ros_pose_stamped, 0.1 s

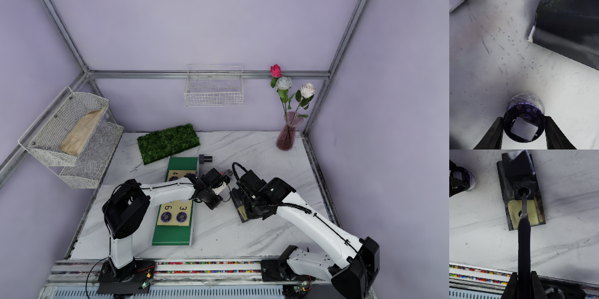R 173 -180 168, 23 3 -97, 18 -98 2, 13. L 279 -19 35, 22 -24 -95, -75 -66 0, 43. Camera -126 -59 897, 63 -1 -77, -1 -100 0
right_pose: {position: {x: 0.1731, y: -0.1804, z: 0.1680}, orientation: {x: -0.989, y: -0.092, z: -0.116, w: 0.003}}
right_gripper: {position: 0.0127}
left_pose: {position: {x: 0.2794, y: -0.0188, z: 0.0353}, orientation: {x: 0.897, y: -0.409, z: 0.151, w: 0.066}}
left_gripper: {position: 0.0427}

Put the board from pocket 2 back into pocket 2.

right_pose: {position: {x: 0.1819, y: -0.1774, z: 0.1634}, orientation: {x: -0.988, y: -0.093, z: -0.123, w: 0.006}}
right_gripper: {position: 0.0000}
left_pose: {position: {x: 0.2820, y: -0.0065, z: 0.0877}, orientation: {x: 0.898, y: -0.396, z: 0.176, w: 0.075}}
left_gripper: {position: 0.0366}
